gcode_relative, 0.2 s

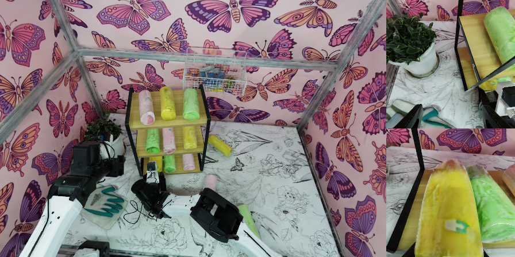R 367 184 38, 94 13 -32, 14 -99 3, 43. L 299 307 235, 78 1 -63, 1 -100 0, 67. Camera -102 2 882, 67 3 -75, 7 -100 3

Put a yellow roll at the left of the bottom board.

T1 G91 G1 X12.5 Y1.9 Z-8.2 A-0.3 B0.1 C0.3 S23.7
T2 G91 G1 X0.0 Y0.0 Z0.0 A0.0 B0.0 C0.0 S68.1
